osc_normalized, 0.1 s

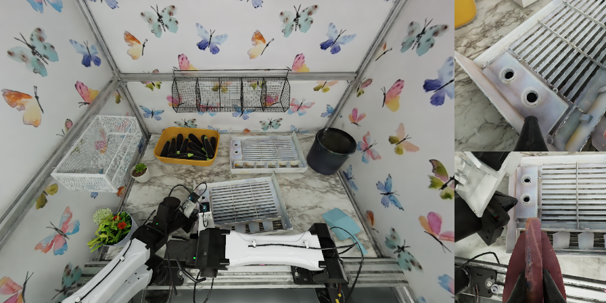R 99 107 173, 50 11 -86, 15 -99 -4, 17. L 213 175 71, 56 -46 -69, -63 -77 0, 0. Camera -53 42 802, 63 0 -77, -1 -100 0

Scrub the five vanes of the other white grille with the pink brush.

[0.000, 0.000, 0.000, 0.000, 0.000, 0.000, 1.00, 0.000, 0.000, 0.000, 0.000, 0.000, -0.005, 1.00]
